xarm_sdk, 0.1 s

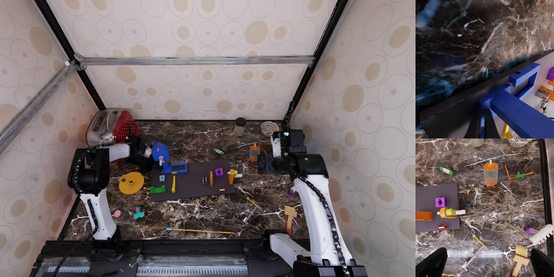R 250 -309 268, 52 0 -85, 0 -100 0, 95. L 373 191 28, 7 -64 -77, 7 -76 64, 6. Camera -127 -56 885, 64 -1 -77, -1 -100 0
right.set_servo_cartesian([250.4, -308.6, 267.5, -179.8, -31.2, -0.3])
right.set_gripper_position(845)
left.set_servo_cartesian([373.3, 190.7, 28.2, 140.1, -0.5, 5.4])
left.set_gripper_position(51)

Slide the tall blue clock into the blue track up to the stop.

right.set_servo_cartesian([250.3, -308.6, 267.2, -179.8, -31.2, -0.3])
left.set_servo_cartesian([372.8, 181.1, 27.1, 139.8, 0.5, 6.3])
left.set_gripper_position(50)
